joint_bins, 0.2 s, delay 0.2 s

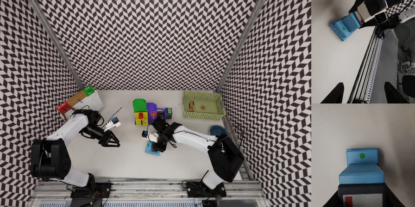R joints 45 91 59 -39 -10 -29, 222 -45 75, 8 34 -94, 97 -26 -1, 54. L joints -2 89 64 -86 53 56, 194 165 170, -25 -79 -56, -61 -32 73, 60. Camera -111 -40 878, 63 0 -78, -1 -100 0

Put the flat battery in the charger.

122 114 116 125 125 119 118 128 128 128 128 128 128 162
